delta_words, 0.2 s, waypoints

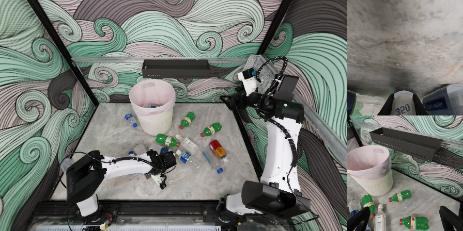R 246 383 451, -53 35 77, 82 0 57, 94. L -128 773 269, -26 90 34, -81 0 -59, 28. Camera 801, 0 76 65, 100 0 0

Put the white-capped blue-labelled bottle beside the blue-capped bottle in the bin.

R right 0 L right 1 up 16 near 2 tipaway 0 close 11
